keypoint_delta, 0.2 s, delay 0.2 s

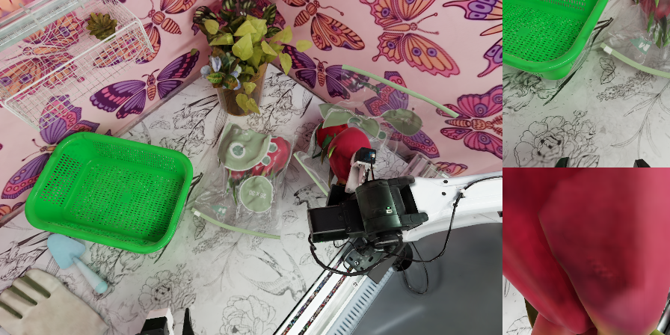R 215 599 188, 8 85 52, 98 4 -22, 13. L -131 557 -56, -13 56 82, 99 0 15, 36. Camera 749, 1 92 39, 100 -1 0

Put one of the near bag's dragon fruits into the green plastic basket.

R468487494491482520466485528 L500500500496500499504500501
